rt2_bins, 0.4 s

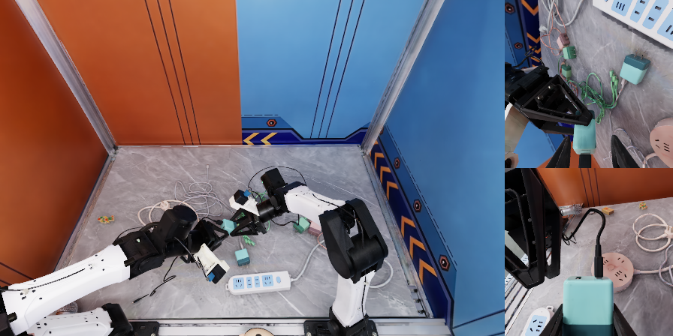R 263 -3 145, -29 88 -37, 95 23 -20, 39. L 215 29 173, 41 -65 -64, -30 57 -76, 39. Camera -124 -61 875, 65 0 -76, 0 -100 0

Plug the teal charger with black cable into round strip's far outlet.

0 128 129 128 127 128 128 178 146 126 124 129 129 127 152
